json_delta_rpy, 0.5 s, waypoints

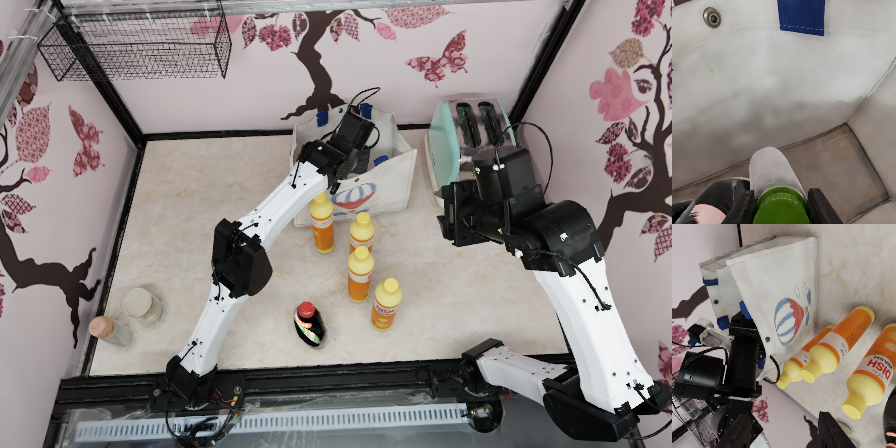R 236 -199 361, 63 29 -72, -75 -4 -67, 41. L 509 -59 182, 69 -16 -70, -25 -97 -2, 30. Camera -136 -8 962, 50 -1 -87, -4 -100 -2

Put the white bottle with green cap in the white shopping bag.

{"right": {"position": {"x": 0.4, "y": -0.4, "z": -0.5}, "rotation": {"roll": 0.1, "pitch": 0.0, "yaw": 0.5}, "grip": 0.47}, "left": {"position": {"x": -1.7, "y": -1.9, "z": 12.5}, "rotation": {"roll": -0.9, "pitch": -1.0, "yaw": -0.1}, "grip": 0.47}}
